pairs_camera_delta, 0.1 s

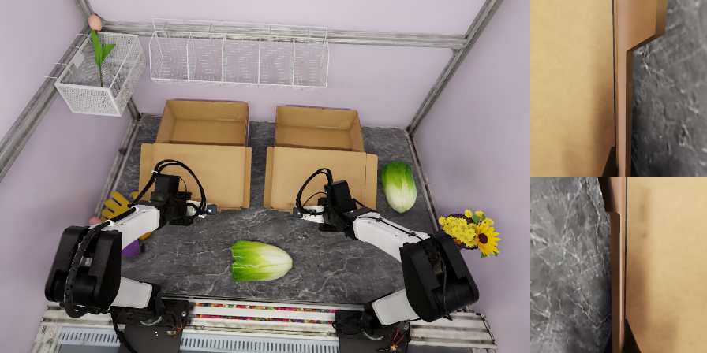R 180 118 964, -20 3 98, 7 -100 5, 2. L -240 101 968, 21 5 98, -4 100 -5, 2. Camera 908, 2 -55 -83

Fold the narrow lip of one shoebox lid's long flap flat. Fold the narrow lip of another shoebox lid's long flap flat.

R: position x=+0 y=+0 z=+0 grip=-1 | L: rotation rx=+0.1 ry=+0.0 rz=-0.1 grip=-2
